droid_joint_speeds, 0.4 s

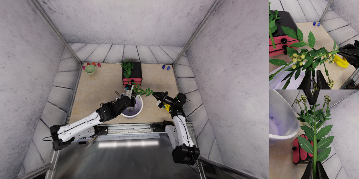R joints -10 48 26 7 -70 -70, 247 -190 253, 50 86 -7, 50 -23 84, 7. L joints -64 74 69 -25 -19 -33, 228 -30 301, 67 -59 -45, -48 -81 34, 8. Camera 3 18 900, 40 -8 -91, -5 -100 6

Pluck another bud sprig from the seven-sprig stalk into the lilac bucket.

[0.00, -0.01, 0.00, -0.01, -0.01, 0.00, 1.00, -0.11, -0.29, -0.05, -0.28, -0.05, 0.02, 0.91]
